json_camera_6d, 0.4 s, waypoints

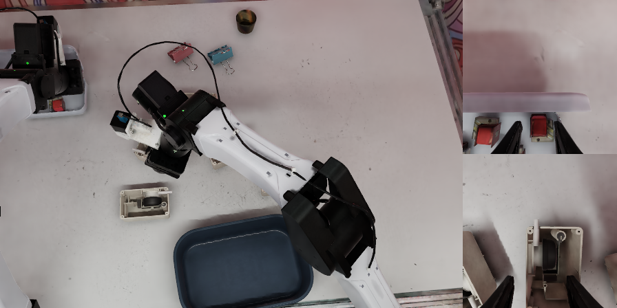R -130 1 887, -35 25 90, 30 -89 36, 54. L -343 -163 947, -7 -24 97, 99 -9 5, 32. Camera 878, 2 -38 -93
{"right": {"position": [-0.130, 0.001, 0.887], "rotation": [-0.890, -0.392, -0.234, 0.296, -0.886, 0.357], "gripper": 0.054}, "left": {"position": [-0.343, -0.163, 0.947], "rotation": [-0.072, -0.967, -0.245, 0.995, -0.088, 0.054], "gripper": 0.032}}

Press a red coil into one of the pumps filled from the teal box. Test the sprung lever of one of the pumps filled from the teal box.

{"right": {"position": [-0.126, 0.009, 0.900], "rotation": [-0.894, -0.397, -0.210, 0.304, -0.879, 0.366], "gripper": 0.055}, "left": {"position": [-0.344, -0.151, 0.967], "rotation": [-0.080, -0.970, -0.230, 0.994, -0.096, 0.058], "gripper": 0.033}}
